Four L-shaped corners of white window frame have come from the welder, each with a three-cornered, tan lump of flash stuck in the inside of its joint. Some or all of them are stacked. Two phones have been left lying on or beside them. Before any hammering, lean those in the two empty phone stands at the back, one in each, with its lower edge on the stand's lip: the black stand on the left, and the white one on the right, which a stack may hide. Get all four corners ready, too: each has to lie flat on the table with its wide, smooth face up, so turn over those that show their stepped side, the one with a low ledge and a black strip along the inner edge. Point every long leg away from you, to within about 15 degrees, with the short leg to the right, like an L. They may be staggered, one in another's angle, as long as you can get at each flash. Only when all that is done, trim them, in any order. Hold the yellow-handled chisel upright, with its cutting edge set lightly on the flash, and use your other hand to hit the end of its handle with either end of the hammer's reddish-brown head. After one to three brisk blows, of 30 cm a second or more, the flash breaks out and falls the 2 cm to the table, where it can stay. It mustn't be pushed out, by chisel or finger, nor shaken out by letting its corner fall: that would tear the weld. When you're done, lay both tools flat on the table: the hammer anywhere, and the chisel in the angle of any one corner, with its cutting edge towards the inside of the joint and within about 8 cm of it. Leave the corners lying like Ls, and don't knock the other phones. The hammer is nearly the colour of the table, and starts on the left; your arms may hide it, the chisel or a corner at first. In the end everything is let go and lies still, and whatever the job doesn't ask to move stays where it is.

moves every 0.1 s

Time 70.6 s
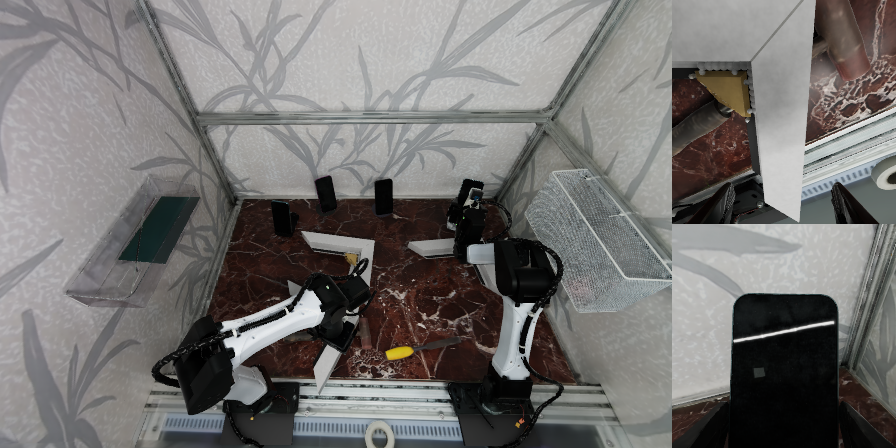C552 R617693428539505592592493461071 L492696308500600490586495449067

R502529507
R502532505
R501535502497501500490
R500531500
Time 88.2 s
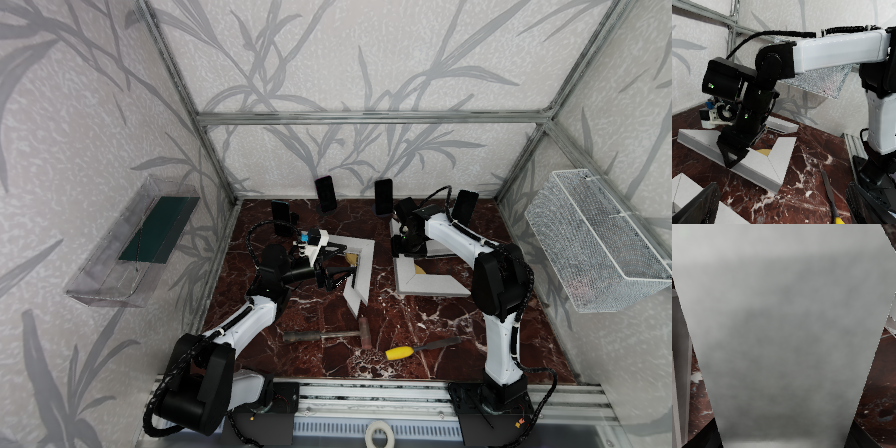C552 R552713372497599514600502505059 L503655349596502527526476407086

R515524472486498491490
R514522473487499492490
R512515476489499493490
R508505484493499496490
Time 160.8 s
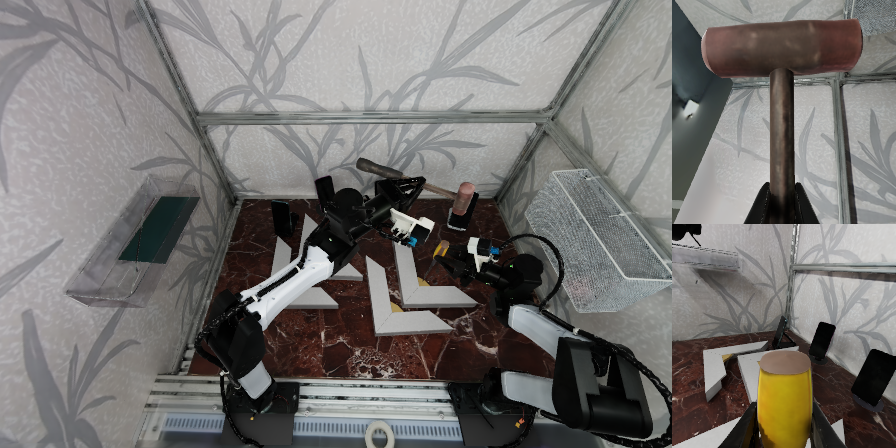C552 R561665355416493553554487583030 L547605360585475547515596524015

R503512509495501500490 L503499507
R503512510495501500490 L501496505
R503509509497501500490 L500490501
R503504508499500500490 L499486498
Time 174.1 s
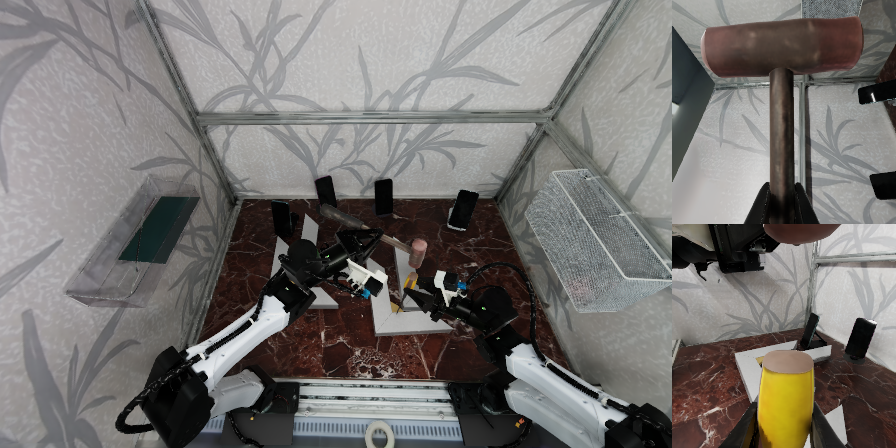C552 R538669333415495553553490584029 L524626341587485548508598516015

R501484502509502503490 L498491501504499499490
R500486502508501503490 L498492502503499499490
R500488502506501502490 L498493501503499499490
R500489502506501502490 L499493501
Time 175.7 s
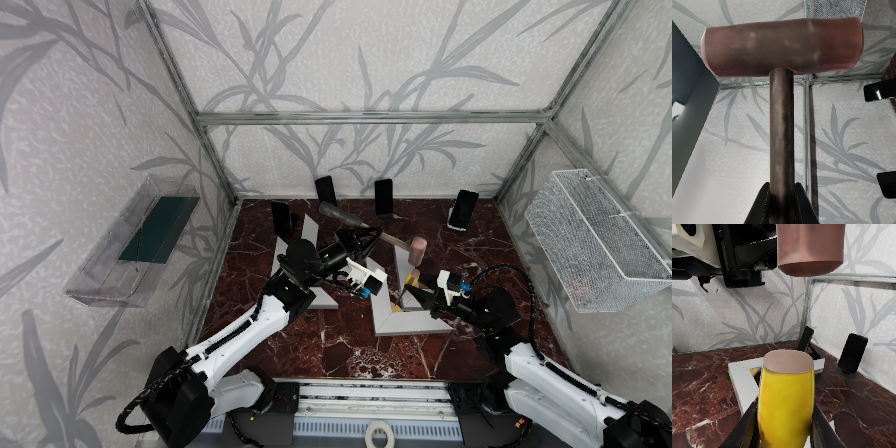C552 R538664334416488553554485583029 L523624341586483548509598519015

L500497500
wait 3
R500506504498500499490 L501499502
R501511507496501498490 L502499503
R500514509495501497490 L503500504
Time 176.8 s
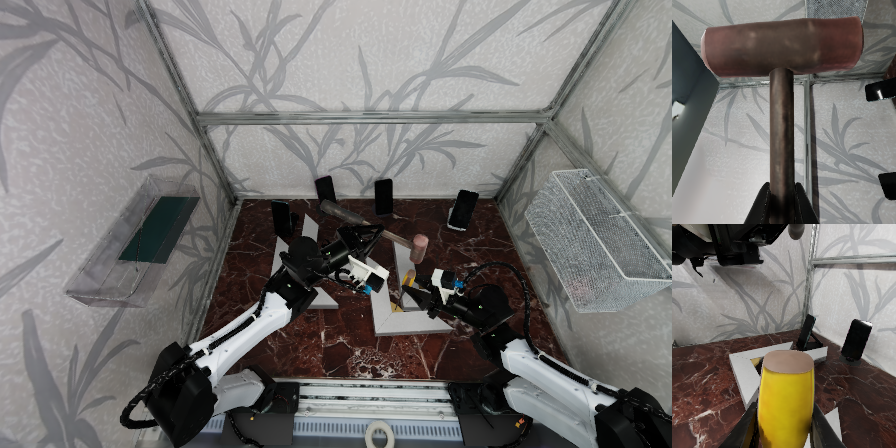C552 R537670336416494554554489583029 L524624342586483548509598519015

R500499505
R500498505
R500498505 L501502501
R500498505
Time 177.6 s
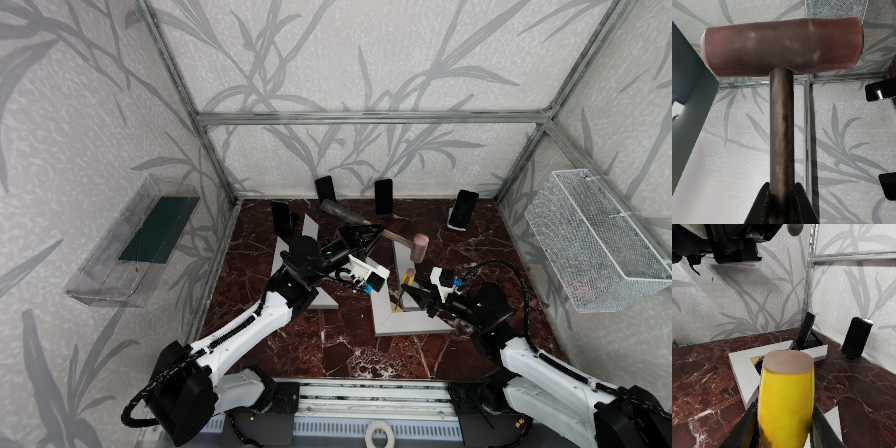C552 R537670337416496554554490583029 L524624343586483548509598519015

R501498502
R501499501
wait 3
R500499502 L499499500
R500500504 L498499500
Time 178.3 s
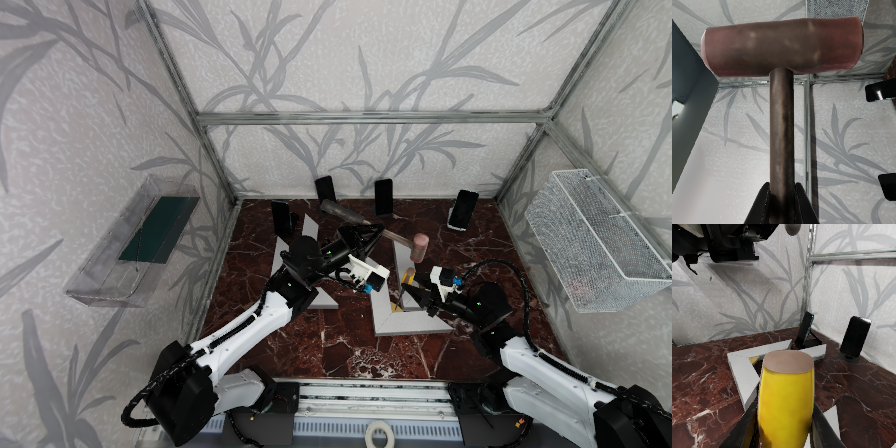C552 R537670338416496555555490583029 L524624343586483548509598518015

R499502505499500500490 L498499500500499500490
R499504505 L498500499
R498505503498499499490 L498500499
R499506502 L498500500
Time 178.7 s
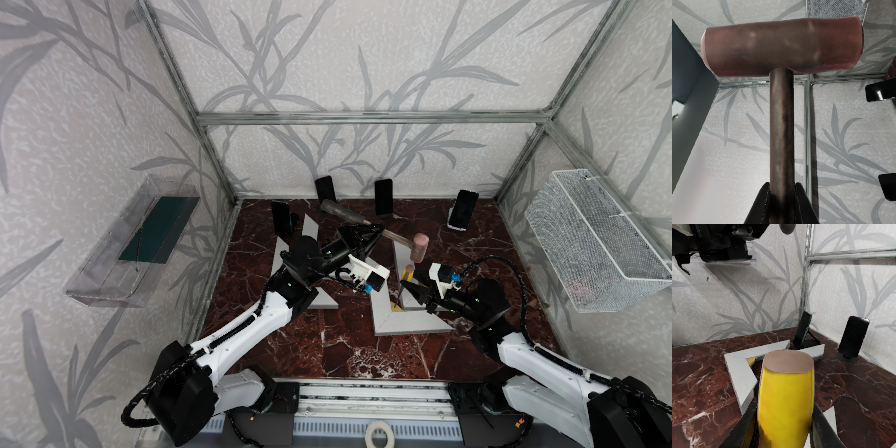C552 R537670339417496555555491583029 L524624343586483548509598518015

R499507501 L498500500
R499507500497499499490 L498500500
R499507500 L504573507486499512490
R499507499 L509646514471500523490
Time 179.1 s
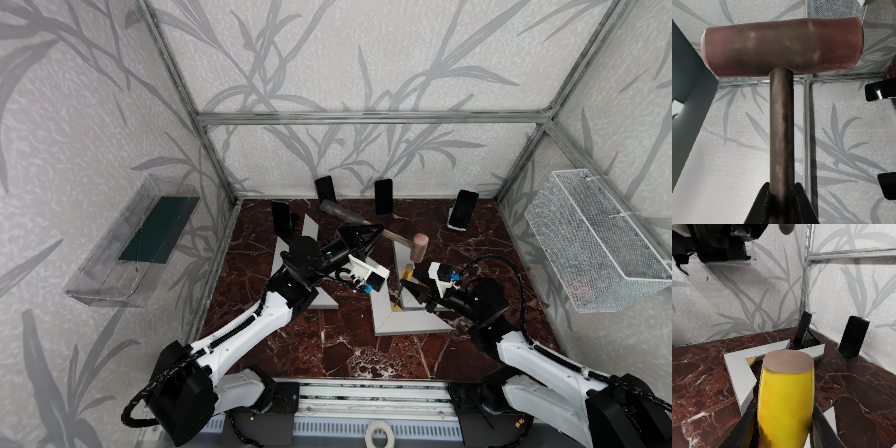C552 R537670340417496555555491583029 L525627343586485549508598516015

R499507499 L504570506486500511490
R499507499 L495470494505500497490
R500500500500500500490 L500500500500500500490
R500500500 L500500500500500500490
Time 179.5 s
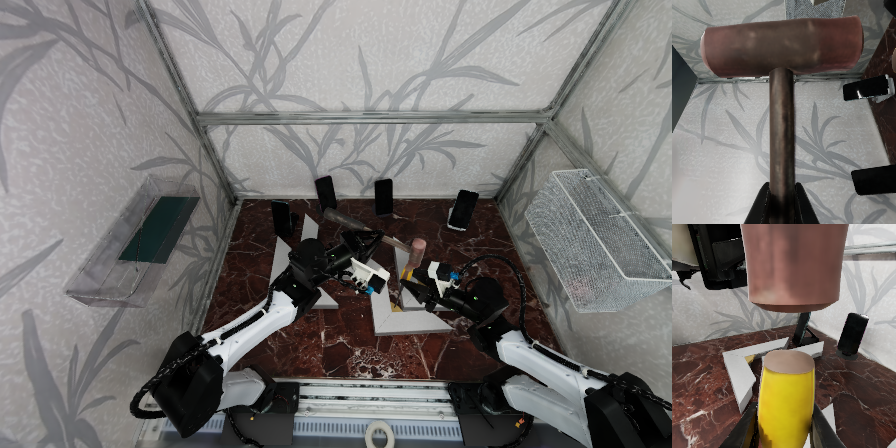C552 R537671340417498556556491583029 L526633346586489550506599511015

L501520502496500502490
L502527502494500505490
L501525501495500505490
L501525500495501504490
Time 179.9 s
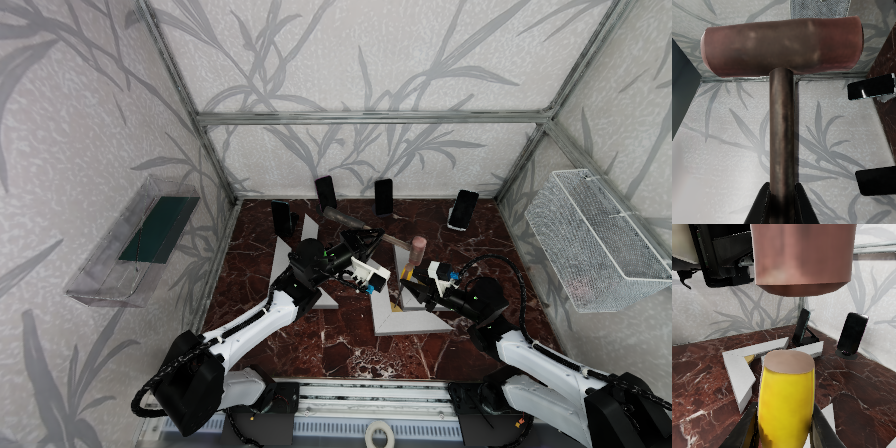C552 R537671341417498556556491583029 L526633346585488551507599512015

L501525500495501504490
L502525500495501504490
L501522500495501504490
L501516500496501503490
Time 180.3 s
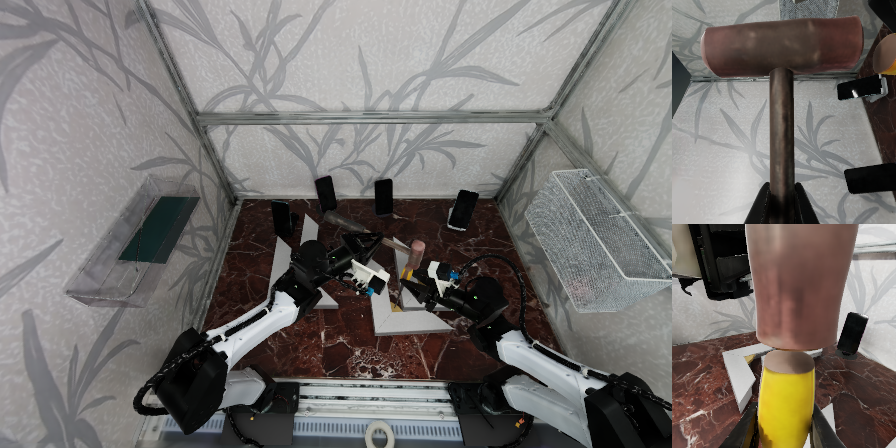C552 R537671341417498556556491583029 L526638347586493551504600508015

L501507499
L500501499
hold
hold
L498490498503501499490
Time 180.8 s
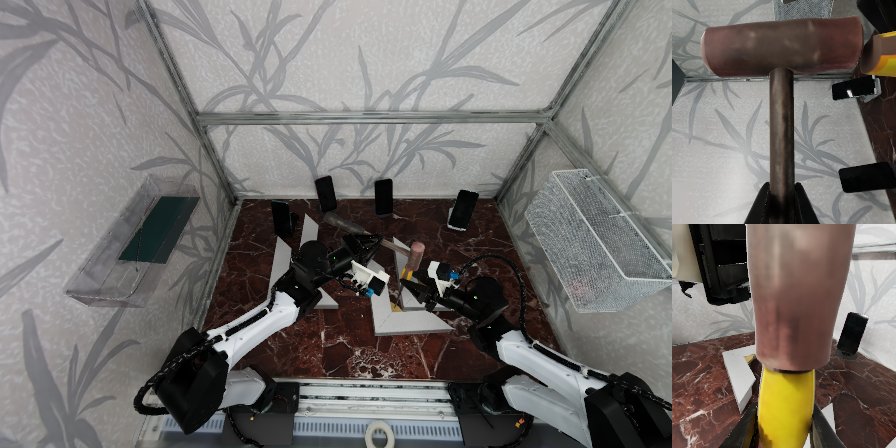C552 R537671341417498556556491583029 L526639347586494551503600507015

L496479498505501498490
L494467497508501497490
L493455495511501496490
L493448494513501495490
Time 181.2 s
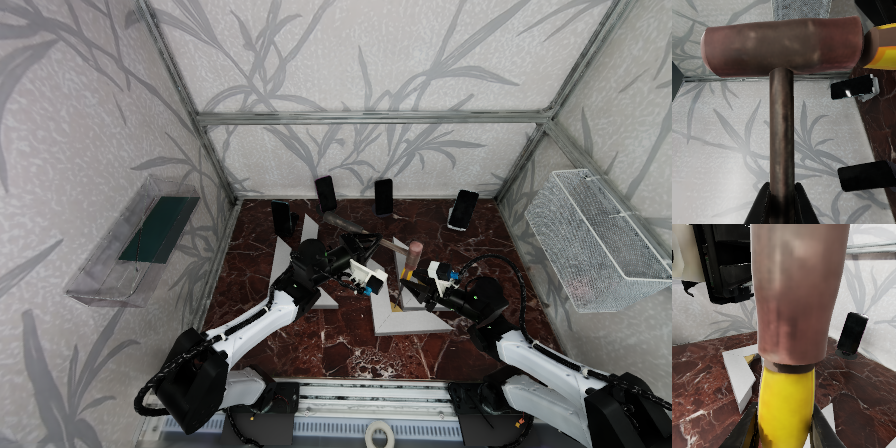C552 R537671341417498556556491583029 L525638347586495551502600507015

L493443492514501494490
L494449491513501494490
L495459492511501496490
L496468493509500497490
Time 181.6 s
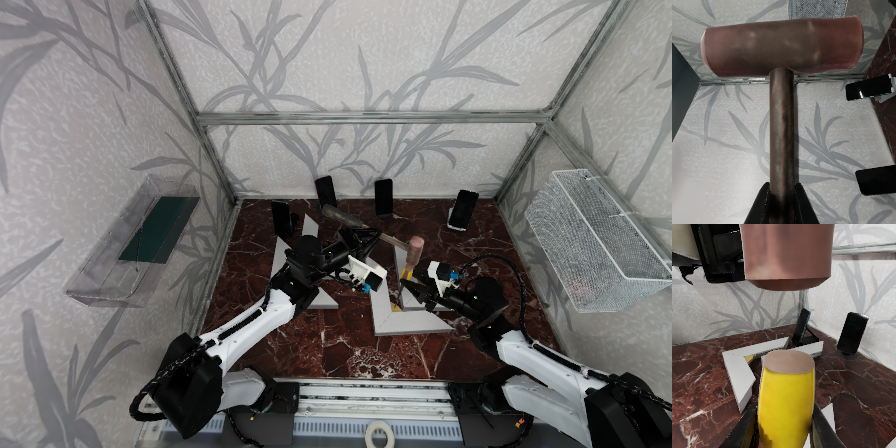C552 R537671341417498556556491583029 L524632346587490549505599512015

L496471495508500497490
L496471496508499497490
L496472496508499497490
L496473496507499497490
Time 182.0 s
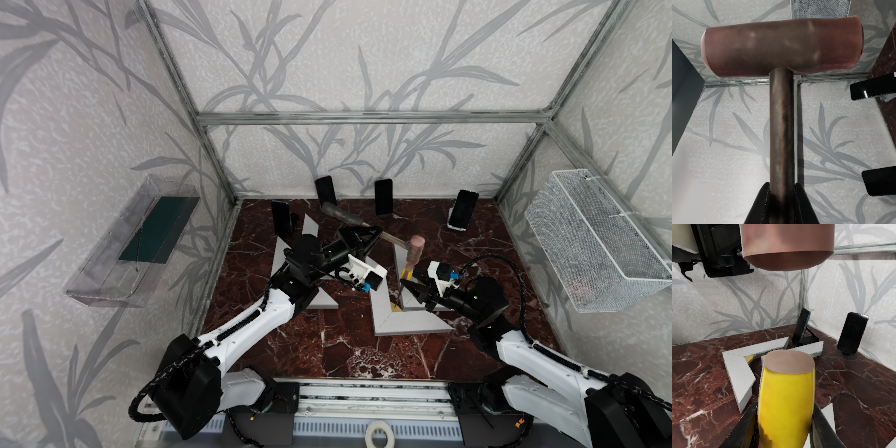C552 R537671341417498556556491583029 L524629346587488548506599515015

L496479496505500497490
L498489498503500498490
hold
L501506502
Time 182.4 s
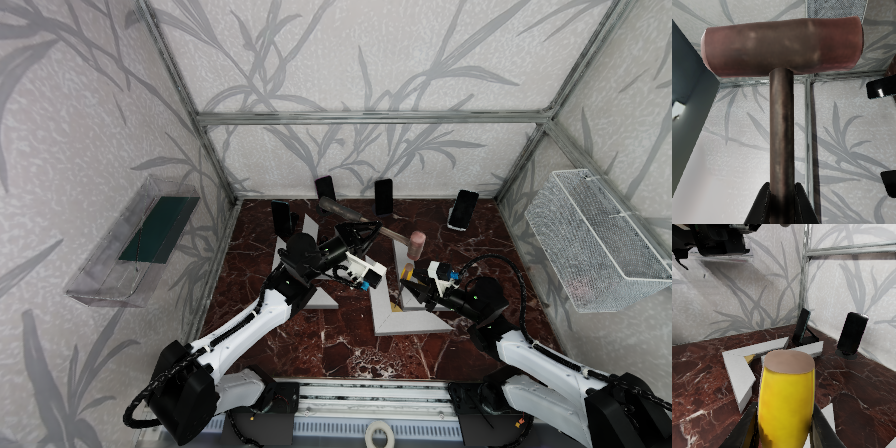C552 R537671341417498556556491583029 L523624344586483548508598519015

L501506502
L501506502
L501506502
L501506502
L501506502
L502506502
L502507502
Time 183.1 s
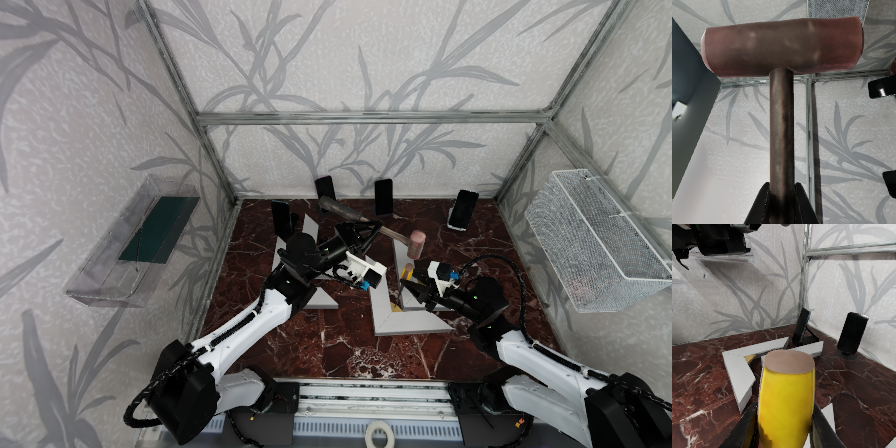C552 R537671341417498556556491583029 L523624345586483548509598520015

L501506502
L501505500
L500503500
L500502499
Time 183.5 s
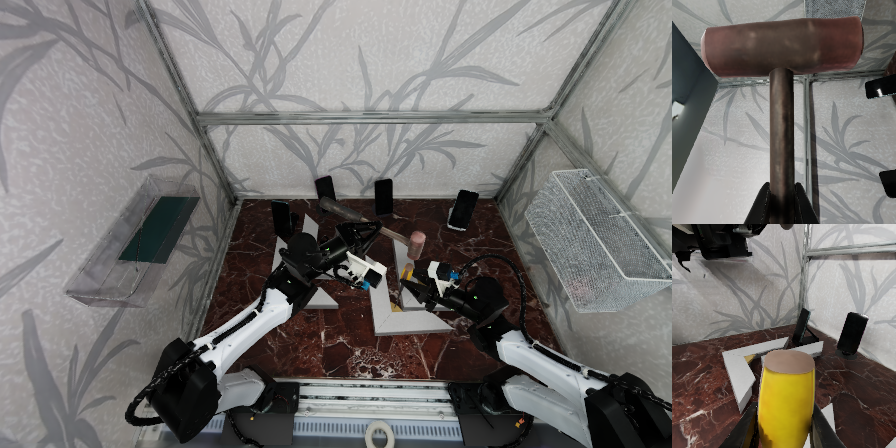C552 R537671341417498556556491583029 L523625345586484548508598519015

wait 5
R499501499
R497502498 L500498498
R497503499499499500490 L500497498
R497505501 L500497498
R497506502498499499490 L499497498
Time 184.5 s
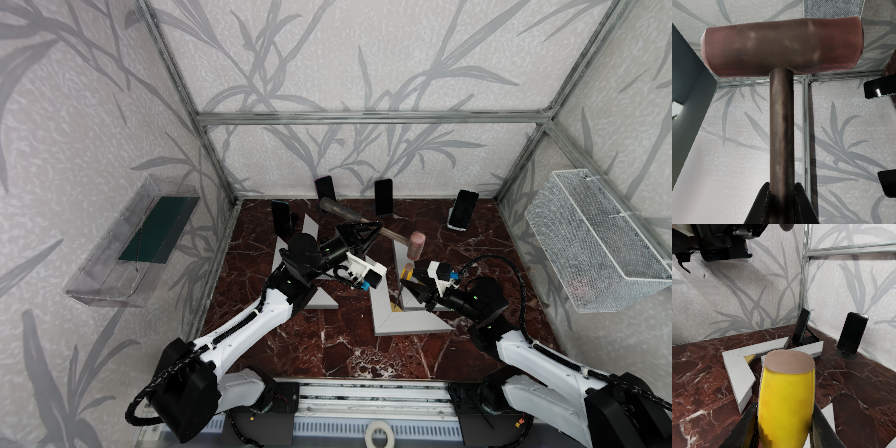C552 R537671341417498556556491583029 L523625345586484548508598519015

R497507503 L499497499
R497507502 L504571507485500511490
R498507501 L510645514470500522490
R498507501 L504564506486500510490
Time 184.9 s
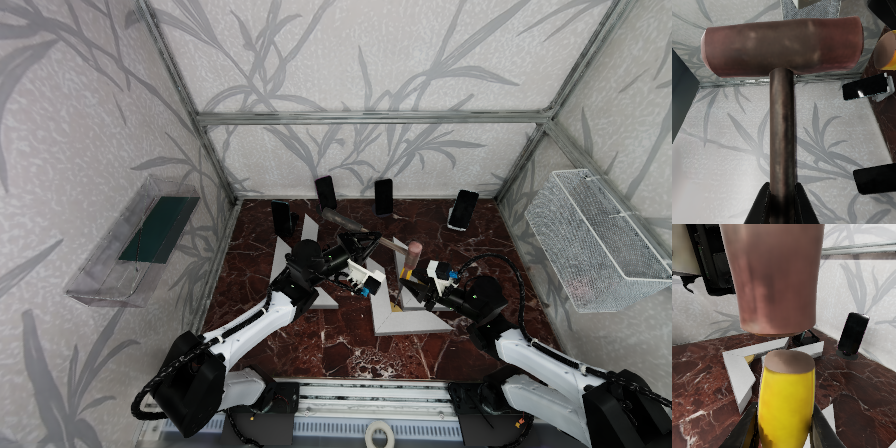C552 R537673341417501556556492582029 L525639347587493549503599510015

R498507501 L496452495507500495490
R499485492506498503490 L492421487515500493490
R503474486510499505490 L494423487515501492490
R503479487508499504490 L495448490511501494490
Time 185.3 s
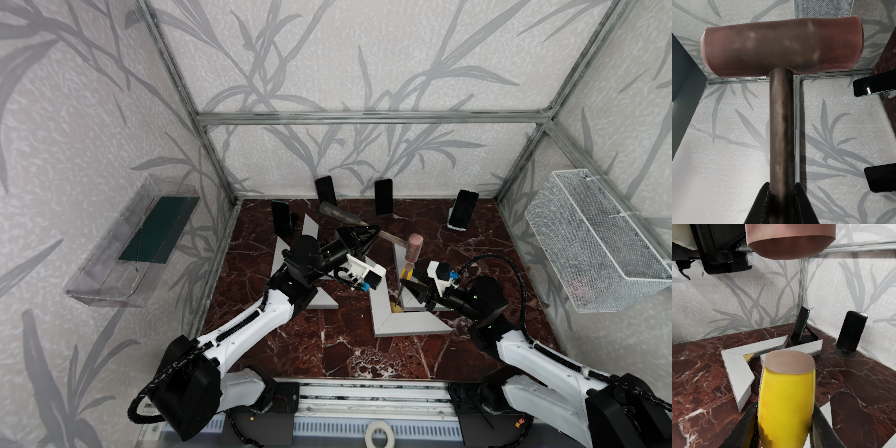C552 R538669340417497556556490582029 L523628346586485550507598516015

R502490491505499503490 L499478494505501498490
R500506496 L501492497
R500513498496500499490 L501493498
R500513498496500499490 L501493498
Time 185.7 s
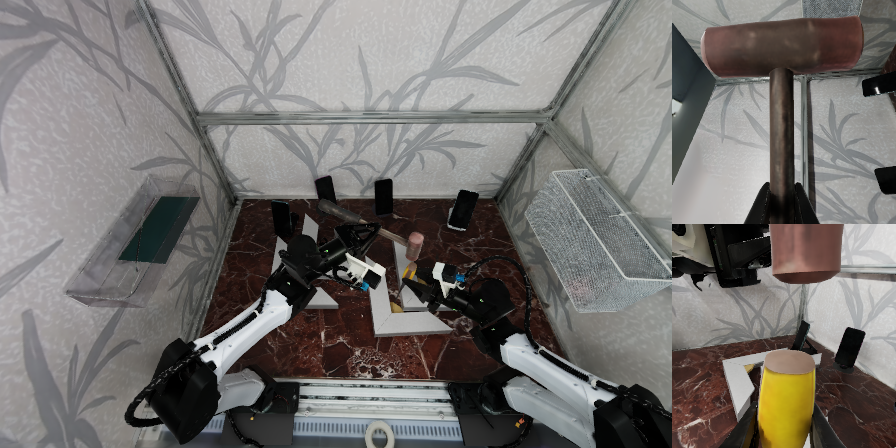C552 R537666339417492555555487582029 L523626345586484549508598518015

R500513498496500499490 L501493498
R500511499497500499490 L501492498
R500506500 L500492498
R500502501 L500495498
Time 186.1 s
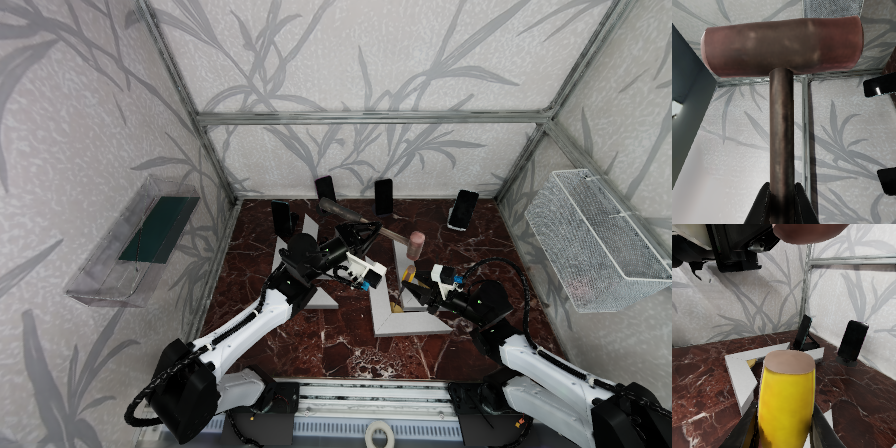C552 R537669338416495555555489583029 L523625345586484549508598519015

L499497499
hold
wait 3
R500495500499501500490 L492498504
R500489500498501499490 L484497509500498500490
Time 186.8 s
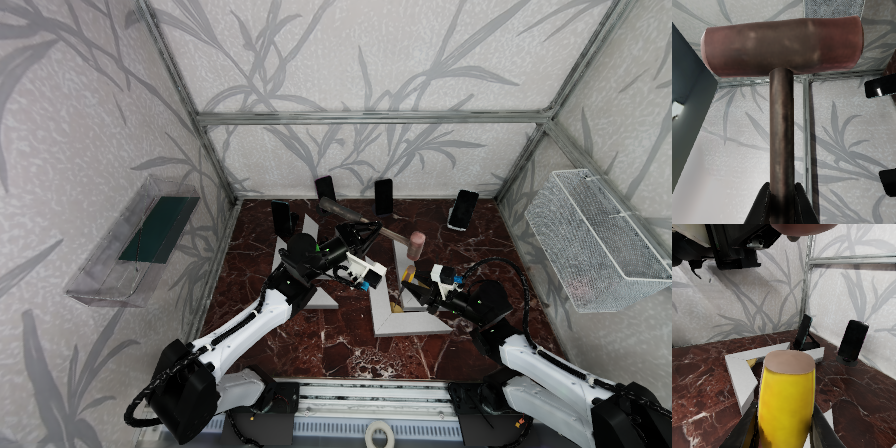C552 R537669338416495555555489583029 L523624345586484548508598519015

R497471502499500500490 L472495516501498501490
R494453506501500501490 L461494523501496502490
R478454519503499502490 L451493530500495502490
R465468529 L446494532500495503490
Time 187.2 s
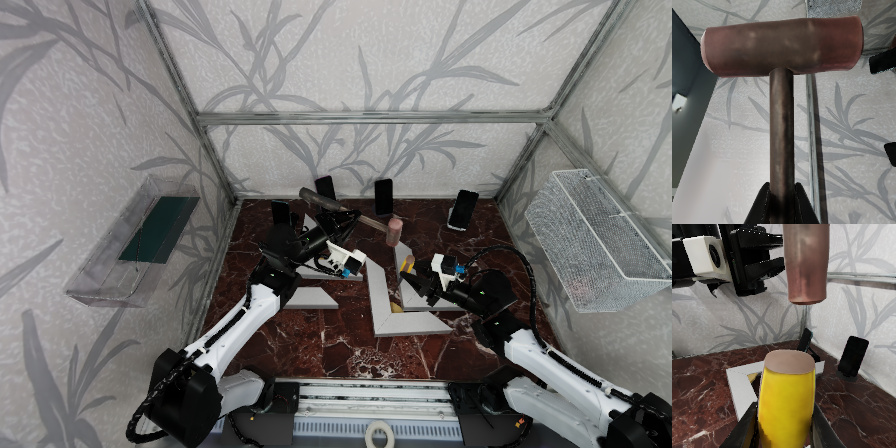C552 R533657340415492552553488584029 L509621353583483553505597523015

R449490542499499500490 L442495535499495503490
R443495550499499500490 L440497537498495503490
R440487553503500502490 L440501540496495503490
R440470553509499505490 L441508545494495503490
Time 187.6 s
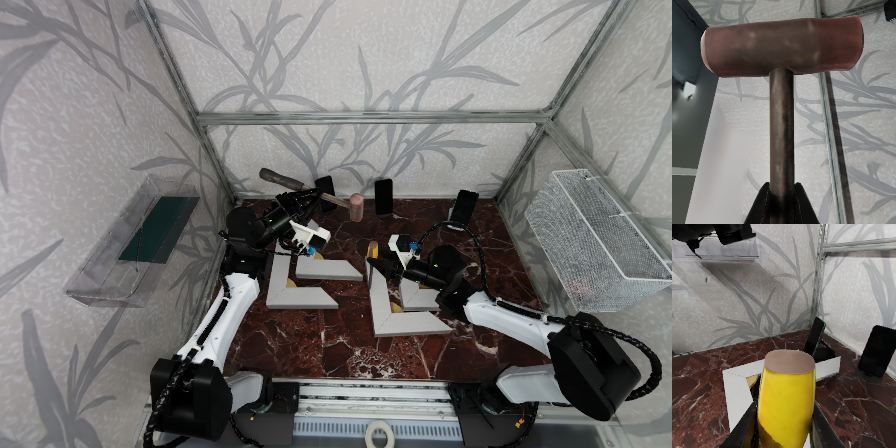C552 R513665355413502549548493587029 L488613364578480560500595531015

R438463552511499507490 L441515548492495502490
R438467551510498506490 L441517549491495501490
R439473550508498505490 L446516545491495500490
R439477549506498504490 L451514540492495500490
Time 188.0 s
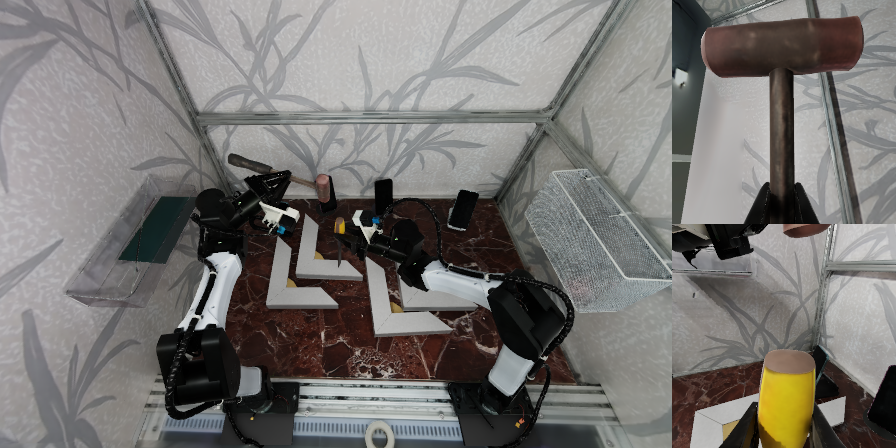C552 R490659372411495545545490589029 L469611377573482566494595532015

R446481544505498502490 L462520532492497499490
R452486538503498501490 L470529527491498498490
R467501527 L481539522490499497490
R479513518 L489545519489499497490
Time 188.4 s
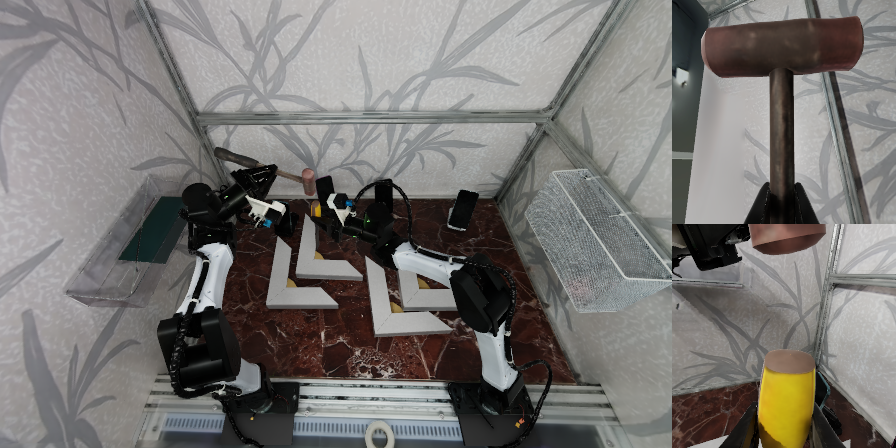C552 R476656383410491542543488589029 L461611381573482566492593535015

R490521509 L492541516488498496490
R495518506 L492539515487497496490
R498503503503501501490 L491540516486497495490
R500492501504501502490 L491540517486497495490
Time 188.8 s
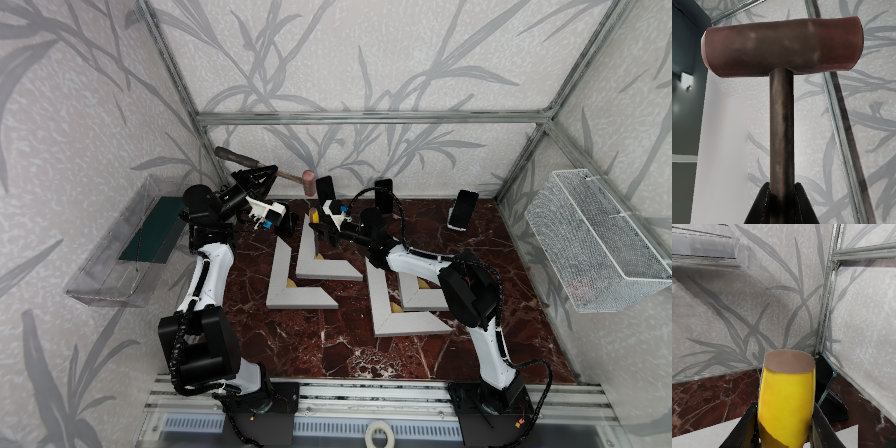C552 R474667385410496542543490590029 L462612380574481564491592538015

R500488501505501502490 L491540517485496495490
R500489501504500502490 L490540518484496495490
R500490501504500502490 L490537517485496495490
R500490500504500502490 L491528515488496496490
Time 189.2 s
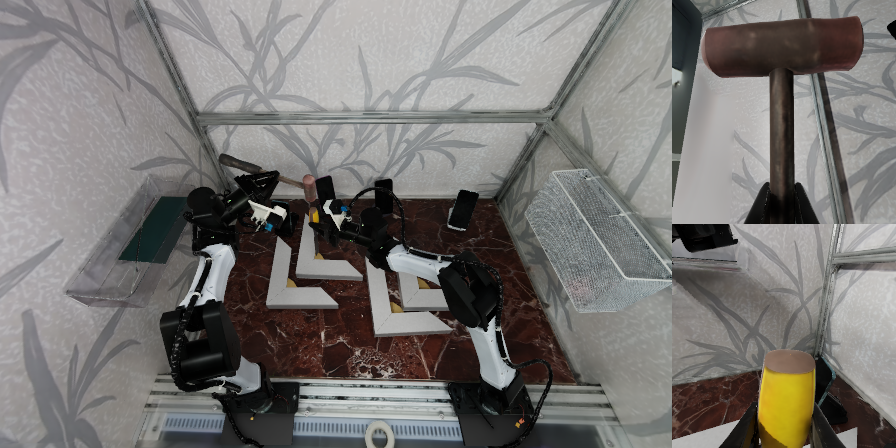C552 R474666385410494542543489590029 L461619383574485566493595529015

R500491501504500502490 L493515509492496497490
R500492501 L496502503497498498490
R500494501 L499496499
R500496501 L501494497
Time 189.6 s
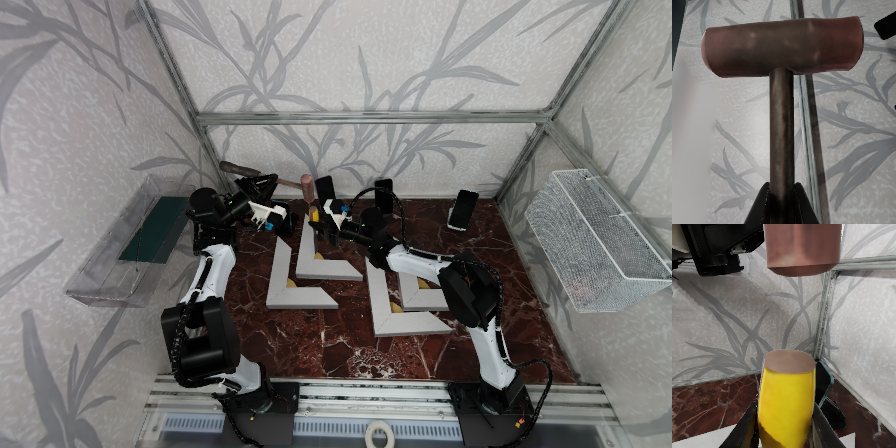C552 R474664385410492542543488590029 L459622386570488570495597522015

R500496501 L502494496503501501490
R500497501 L502494496503501501490
R500497501 L502494497503501501490
L502494497503501501490
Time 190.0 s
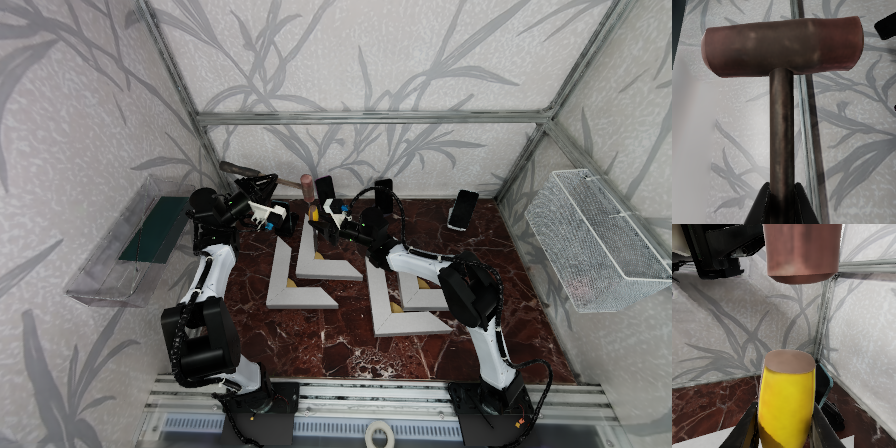C552 R473664385410492542543487589029 L459622386570488570495597522015

L502495497503501501490
L502495497503501501490
L502495497
L502497497
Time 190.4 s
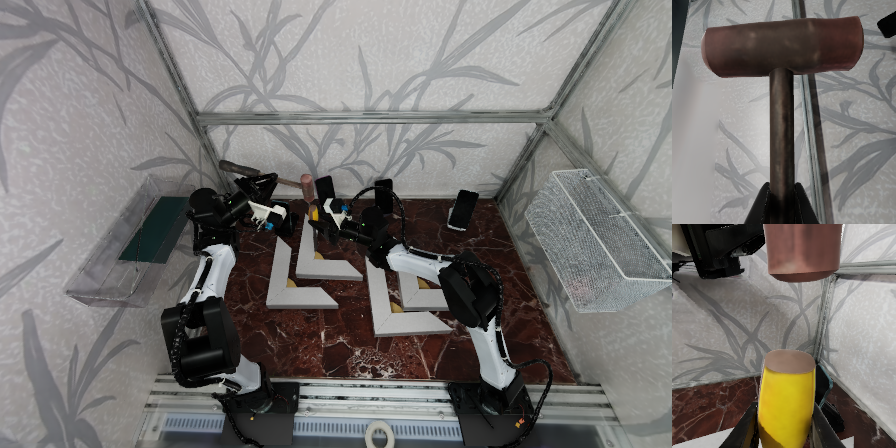C552 R473663385410491542543487589029 L459622385571487570495597524015

L502498498
L502498498
L502499498
L502499498
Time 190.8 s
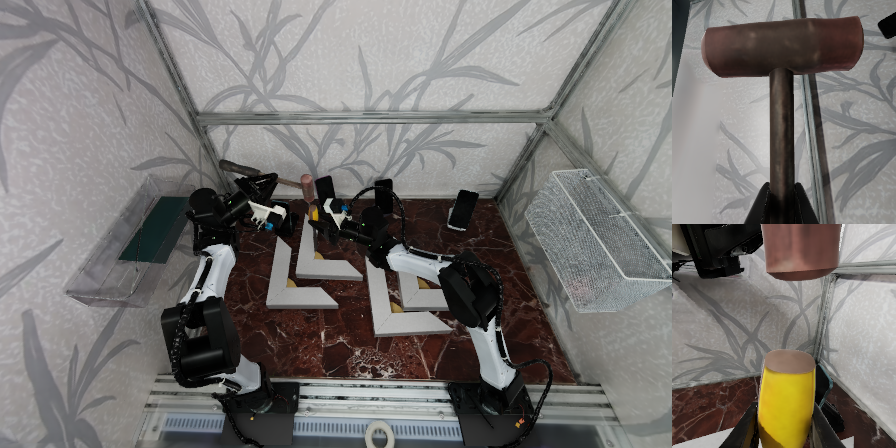C552 R473663385410492542543487589029 L459621385571486569494597525015

L501499499
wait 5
R500506501499501499490 L501499500
R501513502498501498490 L502500500
R500517503497501497490 L502501501499501500490
R500519504497501497490 L501501502
R499517503497501497490 L501501502
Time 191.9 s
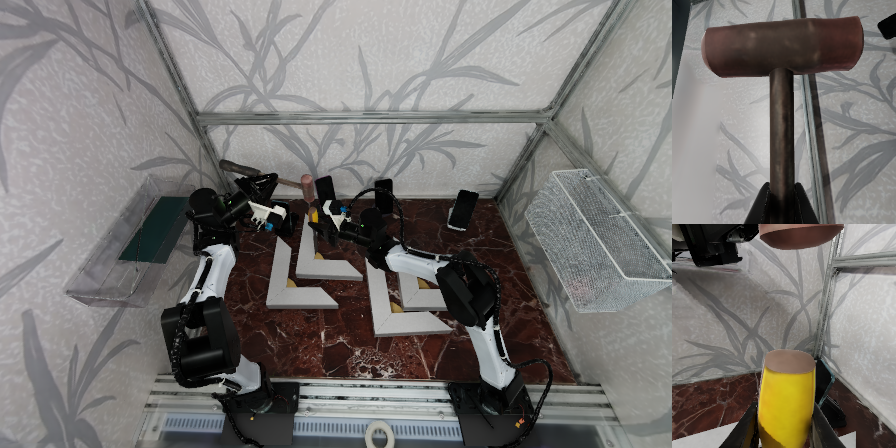C552 R473667386410493542543488590029 L459621385571486569494597525015

R500514503497501498490 L501502503
R500509502 L501501503
R501506501 L501501503
R501504501 L501501503
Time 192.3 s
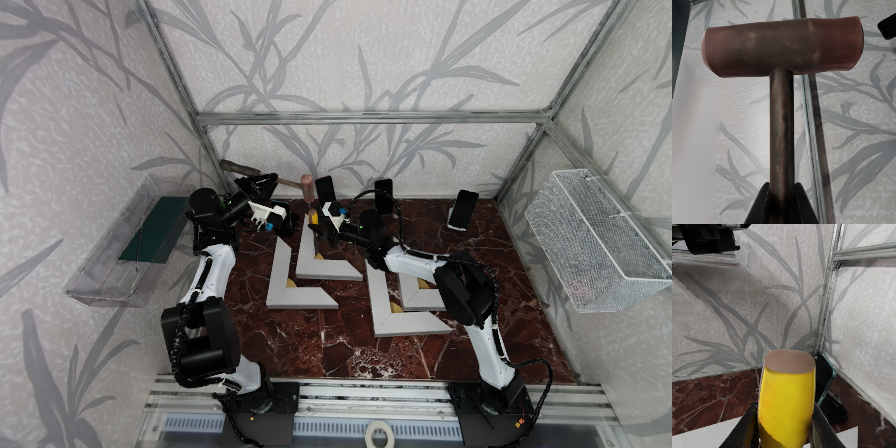C552 R473669386409495542542488590029 L459621385571486569494597525015

R501504501 L501501503
R501504501 L501501503
R501504501 L501501503
R501504501 L501501503
R501504501 L500501502
R501503501 L499501502
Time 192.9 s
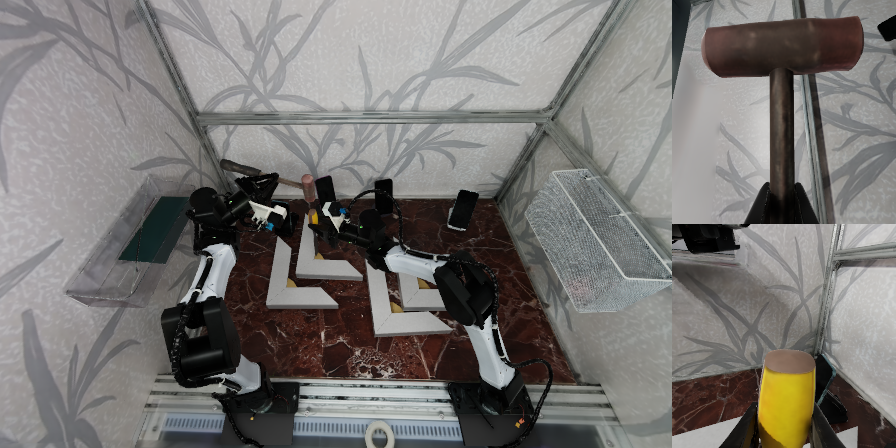C552 R473669386410495542543489590029 L460621385572487569495597524015

R500504500 L499502502
R500504500 L499502502
R501503500 L499502502
R501502500 L499502502
